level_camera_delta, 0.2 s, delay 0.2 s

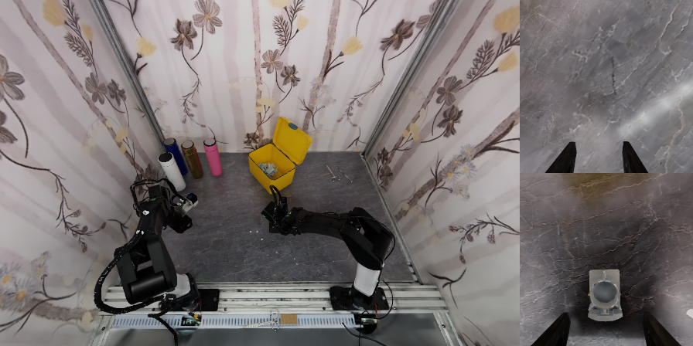R 102 874 416, 1 90 44, 100 0 -2, 65. L -302 818 399, 20 94 28, 82 0 -57, 41. Camera 897, 1 77 63, 100 -1 0

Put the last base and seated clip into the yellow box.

R500477506494450494501 L500500500500500500501
